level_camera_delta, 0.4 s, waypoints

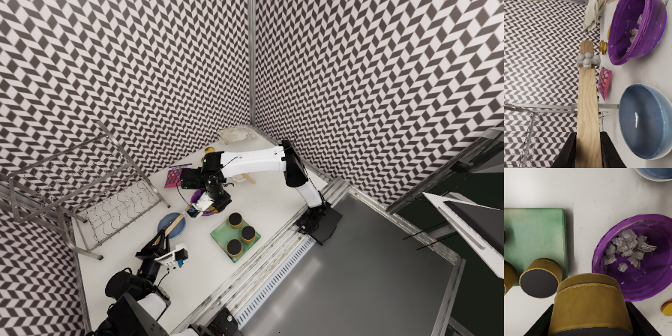R -144 622 329, -10 99 4, -72 -10 68, 62. L -326 628 205, 2 10 100, 17 98 -10, 19. Camera 765, 0 77 64, 100 0 0

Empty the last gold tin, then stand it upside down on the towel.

R505533429526432483459 L500500500500500500481
